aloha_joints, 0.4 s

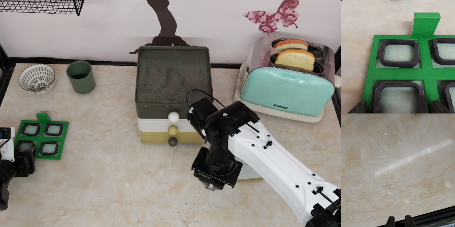R joints 32 108 95 -83 -7 57, 267 -109 135, -16 5 -99, -43 -90 2, 13. L joints 25 109 36 38 22 14, 408 424 21, 84 -2 -54, -2 -100 0, 62. Camera 5 0 867, 54 -1 -84, 1 -100 2
[0.442, 1.908, 0.620, 0.668, 0.390, 0.243, 0.65, 0.564, 1.892, 1.664, -1.450, -0.127, 1.003, 0.14]

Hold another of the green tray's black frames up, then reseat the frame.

[0.442, 1.909, 0.621, 0.668, 0.390, 0.243, 0.42, 0.564, 1.892, 1.664, -1.450, -0.127, 1.003, 0.00]
